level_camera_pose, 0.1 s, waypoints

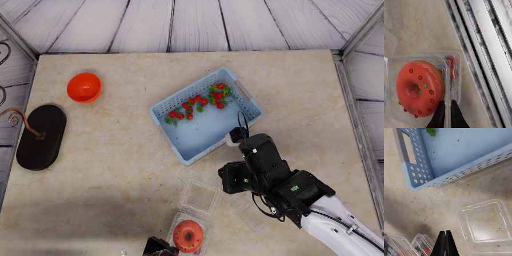R 84 641 131, -48 83 29, 88 43 22, 0. L -42 681 -64, 46 87 20, -32 37 -87, 6. Camera 761, 0 93 37, 100 0 0
R521660283452583529588543522000 L490670234546587520468537413006

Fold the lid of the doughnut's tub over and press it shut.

L491670234550585517465538414005
